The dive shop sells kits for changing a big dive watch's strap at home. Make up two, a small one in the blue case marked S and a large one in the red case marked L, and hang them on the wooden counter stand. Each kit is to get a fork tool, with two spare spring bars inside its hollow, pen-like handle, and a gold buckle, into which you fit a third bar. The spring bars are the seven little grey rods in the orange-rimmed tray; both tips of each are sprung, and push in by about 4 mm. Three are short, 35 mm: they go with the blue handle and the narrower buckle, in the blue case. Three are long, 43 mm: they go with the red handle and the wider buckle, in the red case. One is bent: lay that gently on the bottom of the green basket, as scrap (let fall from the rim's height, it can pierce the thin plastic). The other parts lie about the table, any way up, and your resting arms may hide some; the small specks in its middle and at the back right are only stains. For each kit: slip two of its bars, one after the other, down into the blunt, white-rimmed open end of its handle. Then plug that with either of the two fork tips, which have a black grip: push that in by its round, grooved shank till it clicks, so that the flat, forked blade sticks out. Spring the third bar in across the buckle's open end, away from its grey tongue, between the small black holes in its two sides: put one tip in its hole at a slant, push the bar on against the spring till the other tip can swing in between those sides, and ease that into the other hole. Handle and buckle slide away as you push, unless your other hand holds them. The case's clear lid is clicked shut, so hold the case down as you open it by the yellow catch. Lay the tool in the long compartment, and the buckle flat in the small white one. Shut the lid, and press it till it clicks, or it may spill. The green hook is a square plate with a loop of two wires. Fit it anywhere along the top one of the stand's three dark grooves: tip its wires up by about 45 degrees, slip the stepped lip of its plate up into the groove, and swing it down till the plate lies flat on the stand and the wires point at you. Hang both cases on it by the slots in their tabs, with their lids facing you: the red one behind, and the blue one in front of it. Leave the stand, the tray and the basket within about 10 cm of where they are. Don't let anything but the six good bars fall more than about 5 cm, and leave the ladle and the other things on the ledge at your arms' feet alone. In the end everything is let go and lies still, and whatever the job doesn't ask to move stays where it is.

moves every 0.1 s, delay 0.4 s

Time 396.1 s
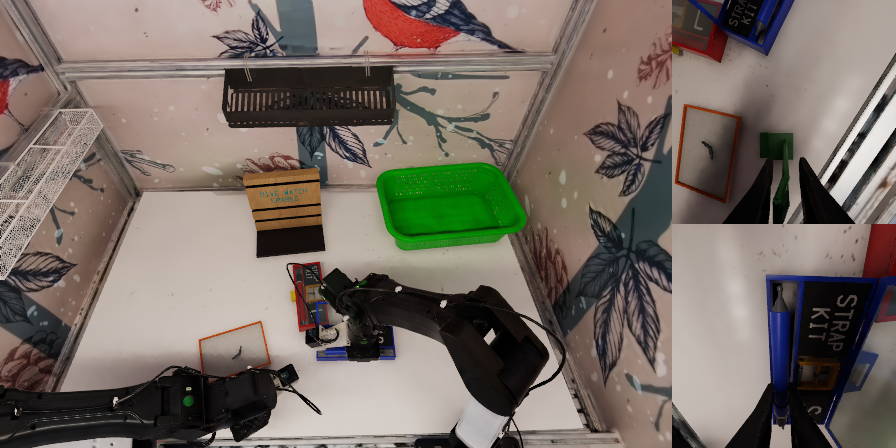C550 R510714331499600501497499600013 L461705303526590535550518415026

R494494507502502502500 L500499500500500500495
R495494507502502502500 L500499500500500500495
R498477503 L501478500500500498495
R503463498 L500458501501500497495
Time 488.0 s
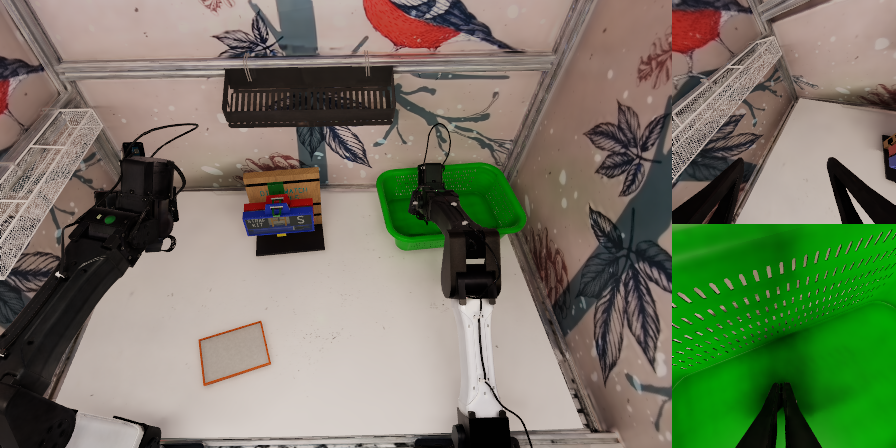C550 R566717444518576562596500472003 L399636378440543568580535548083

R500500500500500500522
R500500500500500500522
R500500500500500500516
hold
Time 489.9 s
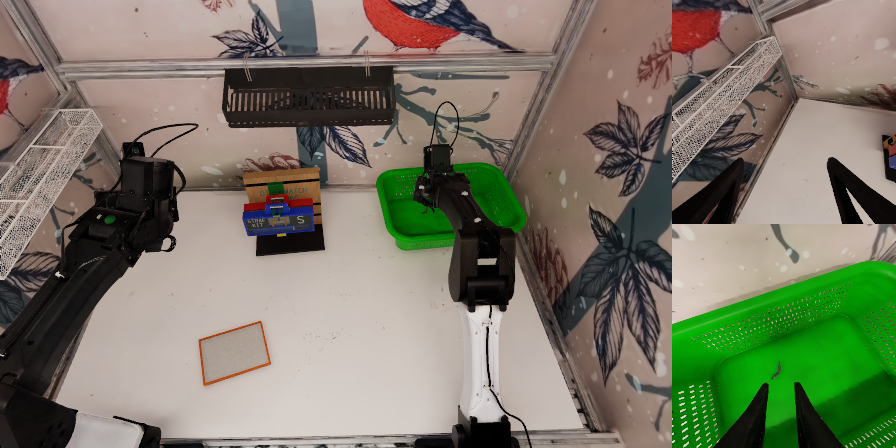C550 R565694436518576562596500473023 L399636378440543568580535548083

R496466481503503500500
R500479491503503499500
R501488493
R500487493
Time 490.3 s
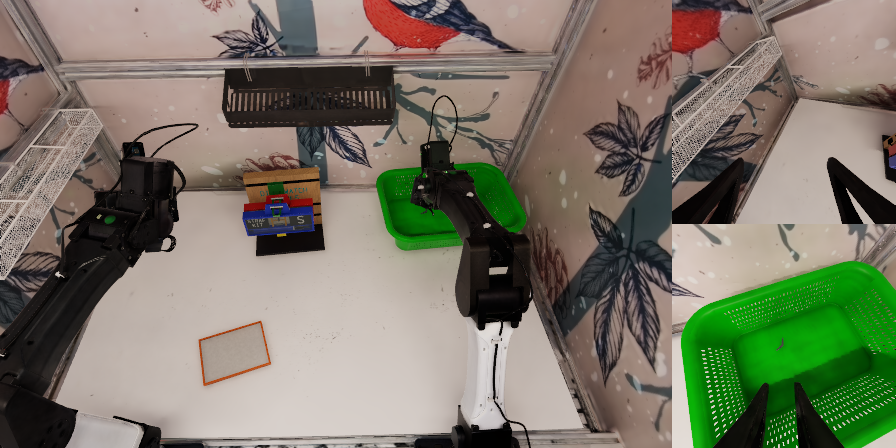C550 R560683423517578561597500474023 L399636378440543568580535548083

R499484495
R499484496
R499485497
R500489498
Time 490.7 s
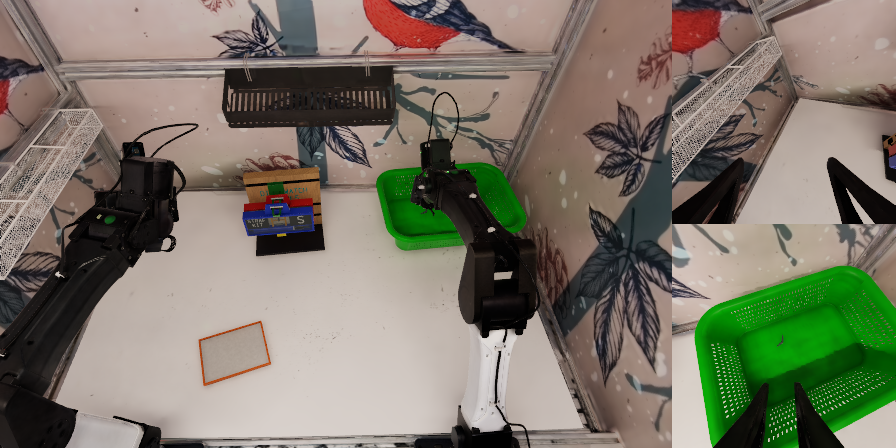C550 R560682422518577561596499473023 L399636378440543568580535548083

R501496499
hold
hold
hold
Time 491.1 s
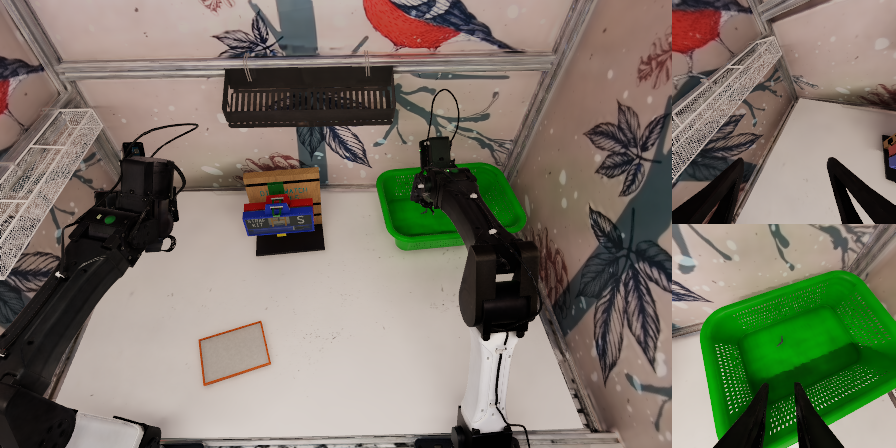C550 R560678421519576562596499471023 L399636378440543568580535548083

hold
hold
hold
hold
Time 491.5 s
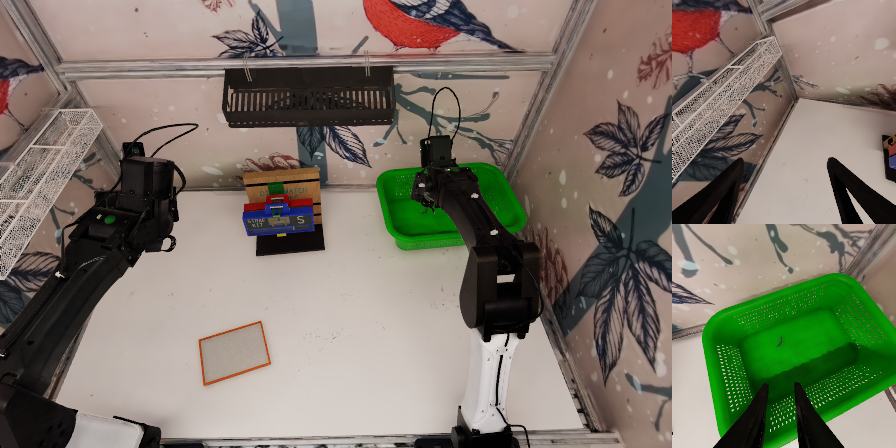C550 R560678420519576562596499471023 L399636378440543568580535548083

hold
hold
hold
hold
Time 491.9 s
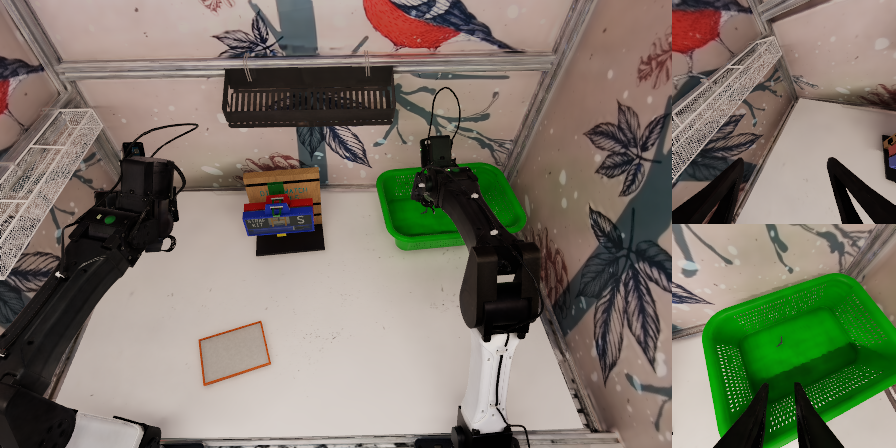C550 R560678420519576562596499471023 L399636378440543568580535548083

hold
hold
hold
hold
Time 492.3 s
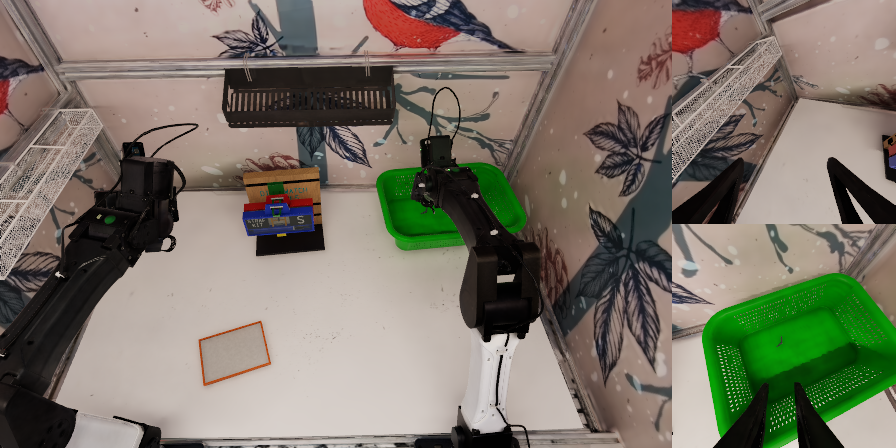C550 R560678420519576562596499471023 L399636378440543568580535548083

hold
hold
hold
hold
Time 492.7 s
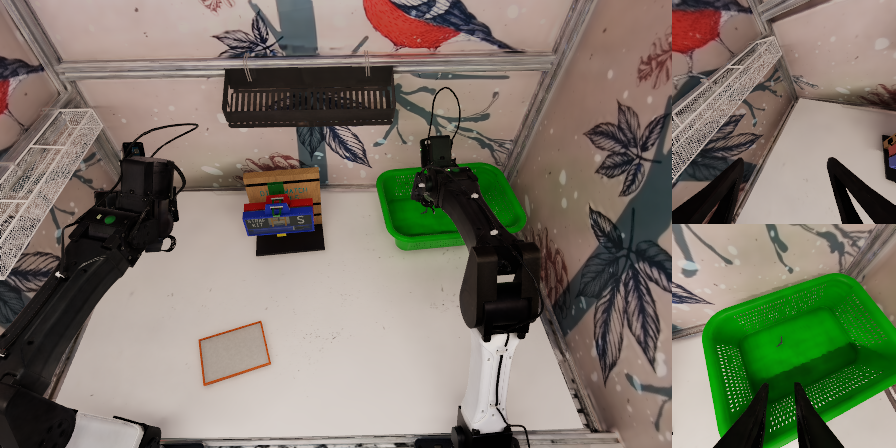C550 R560678420519576562596499471023 L399636378440543568580535548083

done
